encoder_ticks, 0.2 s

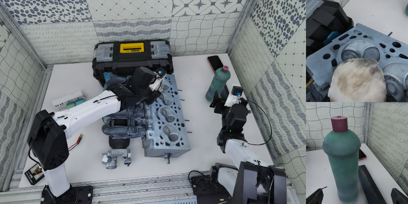R joints -17 61 13 39 0 0, 331 -400 163, 95 -28 -17, -28 -96 0, 87. L joints -49 110 91 -23 -13 13, 388 -75 174, 62 -40 -67, -72 -64 -28, 56. Camera -90 -45 826, 53 -3 -85, -8 -100 -1
1855,2745,2200,2491,2049,2053,87,1487,3304,3088,1782,1901,2192,56

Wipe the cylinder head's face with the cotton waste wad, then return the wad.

1855,2745,2200,2491,2049,2053,88,1537,3392,3184,1739,1939,2232,50
